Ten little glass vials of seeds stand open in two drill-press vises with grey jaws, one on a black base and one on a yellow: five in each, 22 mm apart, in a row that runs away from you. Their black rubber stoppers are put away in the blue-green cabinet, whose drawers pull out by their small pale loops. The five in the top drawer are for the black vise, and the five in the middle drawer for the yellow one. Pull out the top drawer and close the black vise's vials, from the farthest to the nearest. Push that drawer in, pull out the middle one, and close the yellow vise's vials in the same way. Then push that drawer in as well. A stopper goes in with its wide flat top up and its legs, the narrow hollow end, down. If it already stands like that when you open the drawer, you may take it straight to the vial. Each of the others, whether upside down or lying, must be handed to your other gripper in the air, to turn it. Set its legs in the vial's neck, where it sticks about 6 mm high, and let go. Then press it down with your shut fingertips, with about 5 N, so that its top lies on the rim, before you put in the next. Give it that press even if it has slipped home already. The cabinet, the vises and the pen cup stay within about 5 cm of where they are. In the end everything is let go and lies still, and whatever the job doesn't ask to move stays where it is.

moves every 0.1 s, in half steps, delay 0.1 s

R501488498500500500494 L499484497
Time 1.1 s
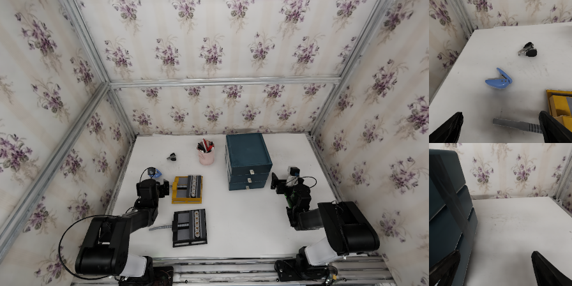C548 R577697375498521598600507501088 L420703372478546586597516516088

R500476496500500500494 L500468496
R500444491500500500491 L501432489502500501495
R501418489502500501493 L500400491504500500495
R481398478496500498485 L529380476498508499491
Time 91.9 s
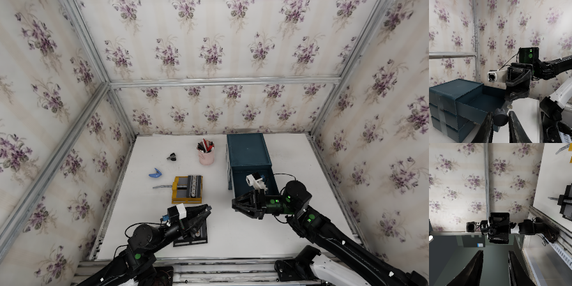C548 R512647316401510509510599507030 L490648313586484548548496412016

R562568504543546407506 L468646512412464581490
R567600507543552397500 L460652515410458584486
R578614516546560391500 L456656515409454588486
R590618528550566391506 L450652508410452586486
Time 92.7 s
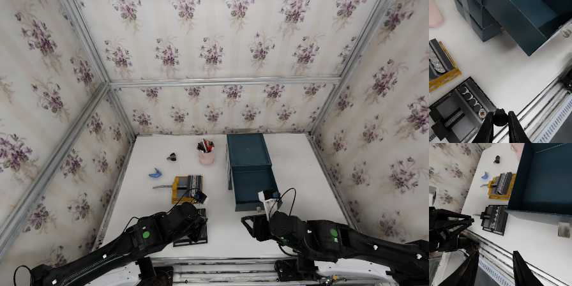C548 R525667310450563559586544525041 L484681316539581543583488446015

R600566546564562424500 L437628484428458566490
R589542541553548443500 L451614477449470543490
R578524532544536457500 L465600480469480525490
R559502525534524474500 L478570481485488509490
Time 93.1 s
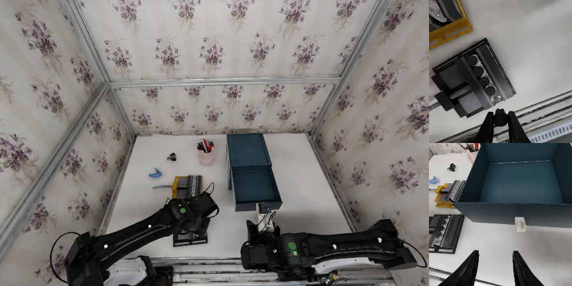C548 R532679314487559580599509509041 L478699316509597522592500461015

R544498518524514480500 L484556486491490505490
R537494515520508485500 L491538491492492503490
R532496512516504485500 L493526492495492502490
R528498511514502484500 L489522491494494504490
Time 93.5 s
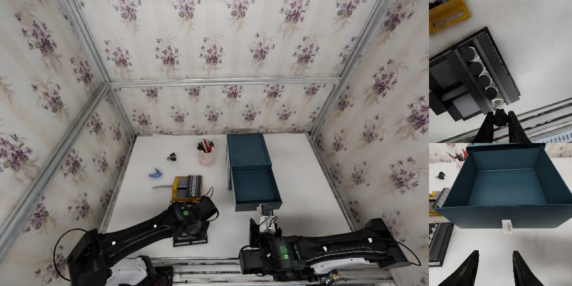C548 R535679314493555583600507504041 L478703315509597521593500463015

R526498510514502484500 L485520489493494506490
R523498508511500485500 L484520488493494506490
R515498507507500490500 L484520488493494506490
R507498503503500493500 L485518489493494506490
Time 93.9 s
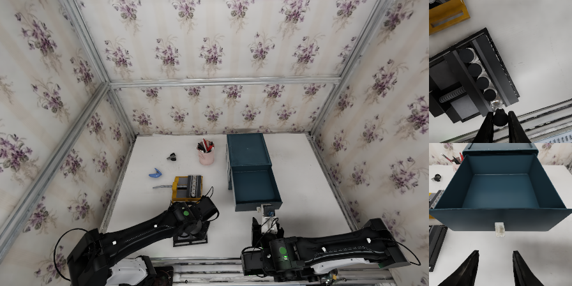C548 R538679316497551586600501503041 L477704315508597521593500464015

L491512491494496504490
L495506496
L495502497
L495502497
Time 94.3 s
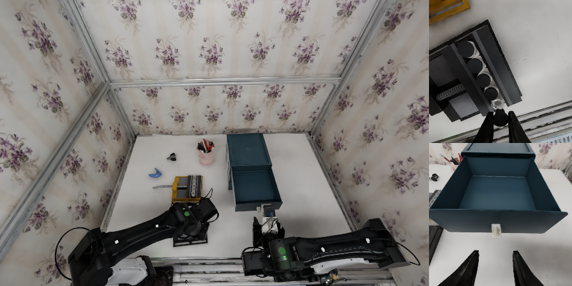C548 R538679316498550586600499503041 L476706314507598519594500465015

L495500497
hold
hold
hold
